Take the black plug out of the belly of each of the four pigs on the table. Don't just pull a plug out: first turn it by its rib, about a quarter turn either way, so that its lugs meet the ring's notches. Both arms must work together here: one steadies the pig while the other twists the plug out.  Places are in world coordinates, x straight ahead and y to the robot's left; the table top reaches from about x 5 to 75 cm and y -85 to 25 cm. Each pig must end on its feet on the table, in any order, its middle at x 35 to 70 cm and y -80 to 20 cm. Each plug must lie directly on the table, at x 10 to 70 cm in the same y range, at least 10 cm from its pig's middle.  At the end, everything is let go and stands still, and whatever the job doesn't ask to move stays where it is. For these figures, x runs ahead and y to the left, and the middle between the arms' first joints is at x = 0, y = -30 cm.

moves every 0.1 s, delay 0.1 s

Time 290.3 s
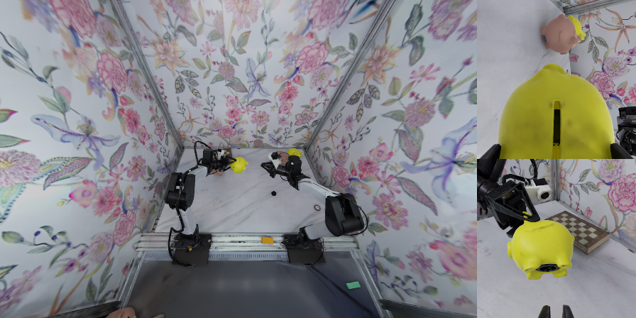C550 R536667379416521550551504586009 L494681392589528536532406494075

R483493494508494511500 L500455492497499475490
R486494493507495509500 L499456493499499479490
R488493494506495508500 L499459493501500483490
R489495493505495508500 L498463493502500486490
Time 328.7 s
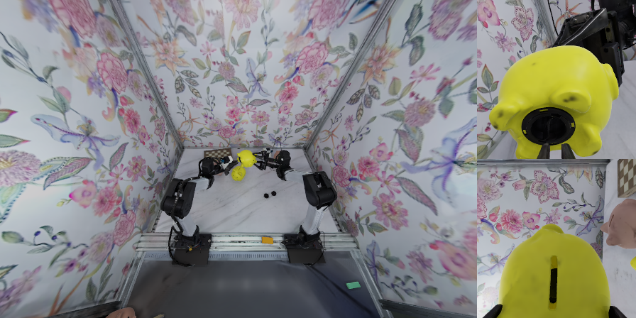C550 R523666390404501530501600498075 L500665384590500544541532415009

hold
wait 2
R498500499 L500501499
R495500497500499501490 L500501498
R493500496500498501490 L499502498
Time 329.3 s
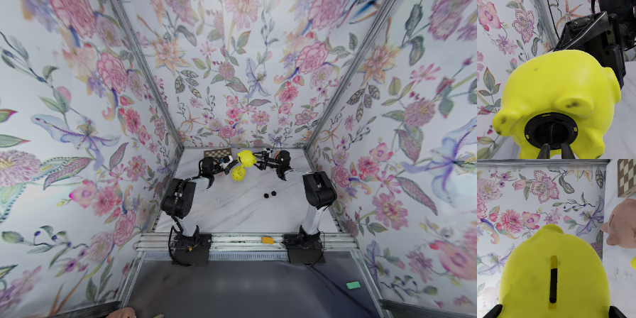C550 R522666390404501529501600498075 L500664384590500544541533415009

R493500495 L499502498
R493500495500498501490 L499503498
R494500496 L499503498
R493500495500498500490 L499503498
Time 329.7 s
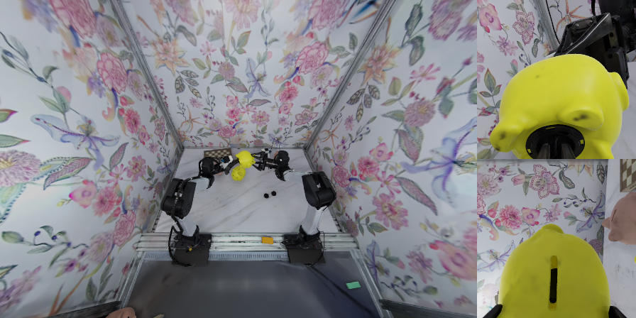C550 R520666388404501527501600498075 L500664384590499544541533415009

R493500495 L499503498
R494500496500498501490 L499503498
R494500495 L499503498
R495500495 L500503499
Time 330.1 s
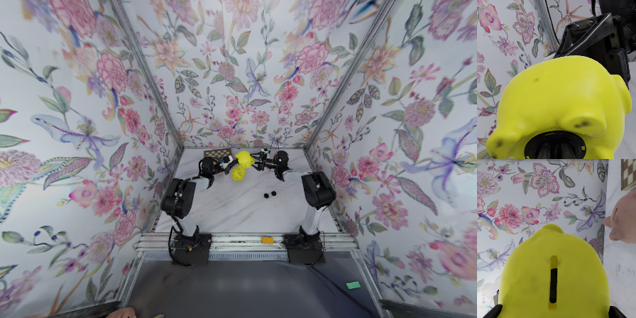C550 R519666388404501527501600498075 L500664384590499544541533415009

R495500496 L500502499
R497501497
R497501497
R497501497
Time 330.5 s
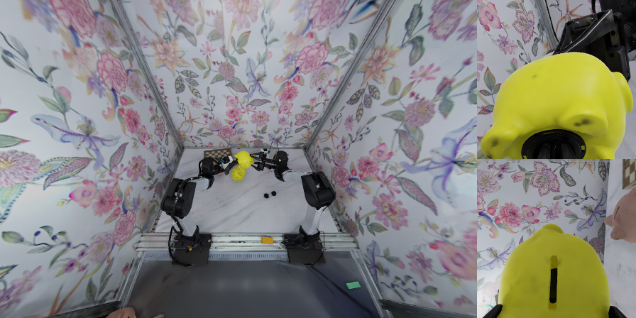C550 R518666388403501526500600499075 L500665384590500544542533415009

R498502498
R500502499
R500503499
R500502500
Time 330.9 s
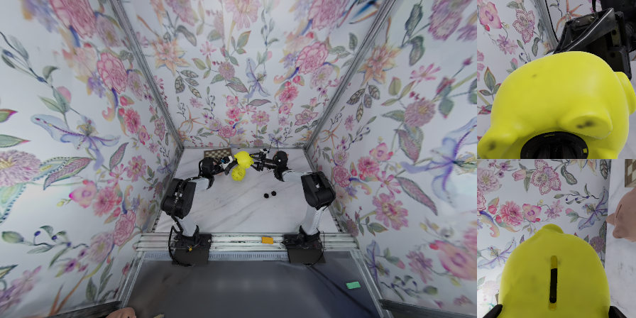C550 R518666387403500526500600498075 L500665383590500544541533415009

R500502500
R500502500
R500502500
R500502500
R500502500
R500502500
R500502500
R500502500
hold
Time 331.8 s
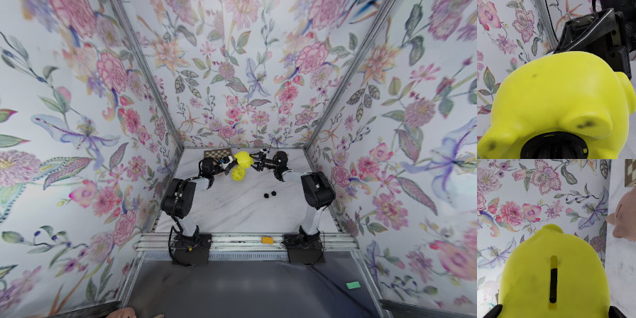C550 R518666387403500525500600498075 L500665383590500544541533415009

hold
hold
hold
L500499500500500500491
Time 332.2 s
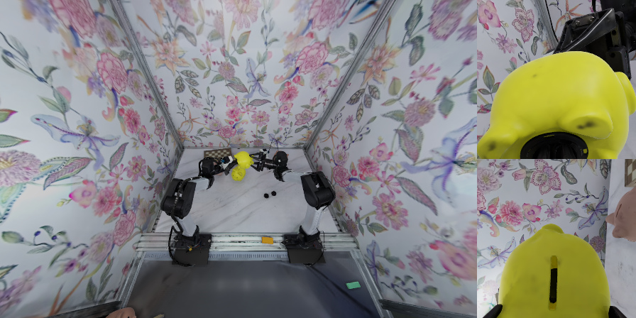C550 R518666387403500525500600498075 L500665383590500544541532415009

L500499500500500500491
hold
hold
hold
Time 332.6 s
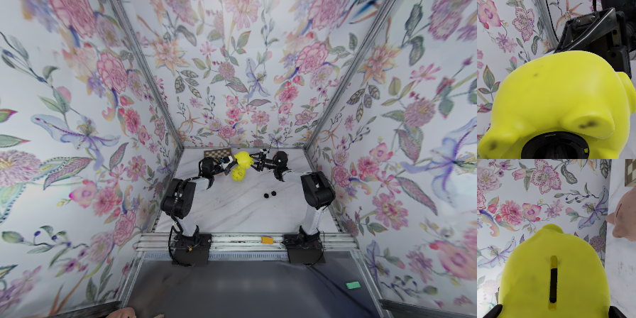C550 R518666387403500525500600498075 L500665383590501544542532415001

L500499500482501491500
L500499500465501483500
L500499500450501476500
L501499500442501472500
L501499500438501470500
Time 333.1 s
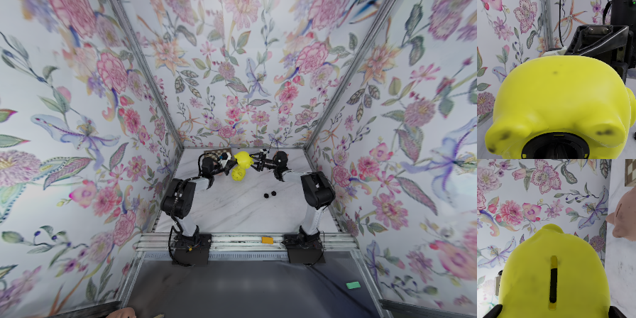C550 R518666387403500525500600498075 L500666383590501544544492411001

L500499500436501470500
L500499500436500469500
L500499500435500469500
L500499500453500477500
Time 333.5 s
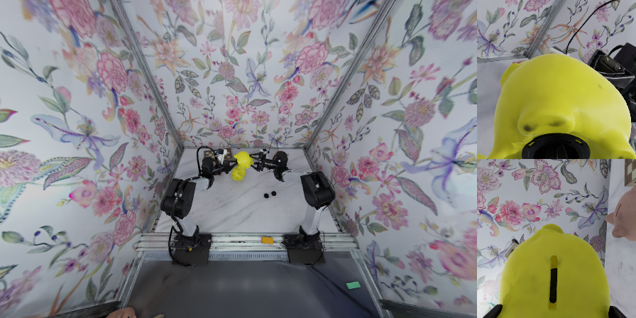C550 R518666387403500525500600498075 L500666383590501544531427439001

L500499500470500486500
L500499500485500492500
L500499501492500496500
L500499501496500498500
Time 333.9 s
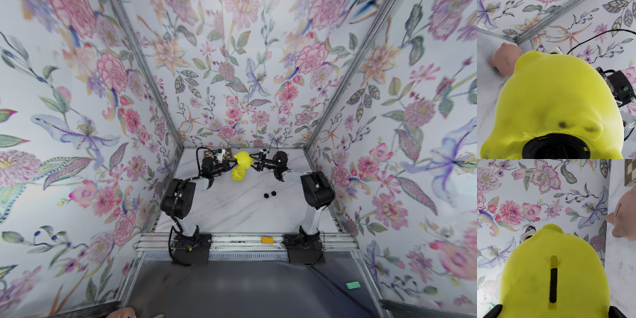C550 R518666387403500525500600498075 L500666383590501544524415453001

hold
hold
hold
hold
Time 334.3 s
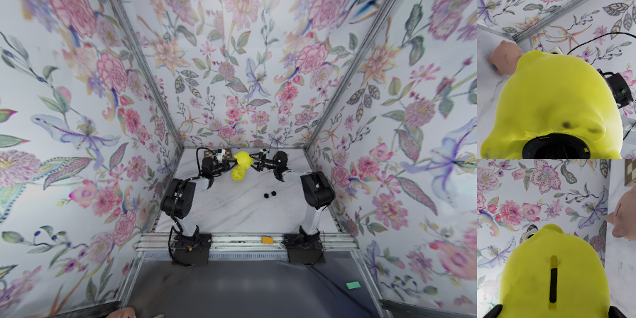C550 R518666387403500525500600498075 L500666383590501544523413455001

L497499499
L495499498501499500500
L491499496501498500500
L489499493501498500500
L483499492501496500500
R502500503 L479499493501495500500
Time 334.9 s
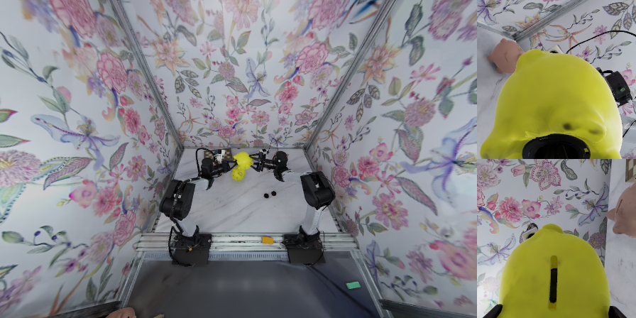C550 R517666386402500522500600498075 L499666381590502544523413456001

R509498506503502494490 L473500491496493503500
R517497509506503489490 L468500490492491506500
R529493512510503483490 L466501488488489509500
R534486509514501480490 L469505485486489512500
